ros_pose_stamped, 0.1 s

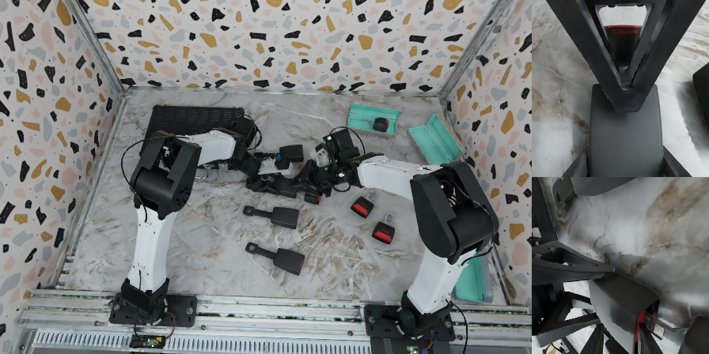R 343 -37 41, 13 67 -73, -15 -71 -69, 24. L 353 13 17, -17 -76 -63, -98 20 2, 48. Camera -94 32 823, 51 2 -86, 5 -100 0
right_pose: {position: {x: 0.3429, y: -0.0374, z: 0.0407}, orientation: {x: -0.925, y: 0.093, z: -0.034, w: 0.368}}
right_gripper: {position: 0.0244}
left_pose: {position: {x: 0.3533, y: 0.0127, z: 0.0170}, orientation: {x: 0.573, y: -0.698, z: 0.262, w: 0.340}}
left_gripper: {position: 0.0481}

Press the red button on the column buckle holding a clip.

right_pose: {position: {x: 0.3357, y: -0.0556, z: 0.0632}, orientation: {x: -0.922, y: 0.093, z: -0.039, w: 0.374}}
right_gripper: {position: 0.0243}
left_gripper: {position: 0.0048}
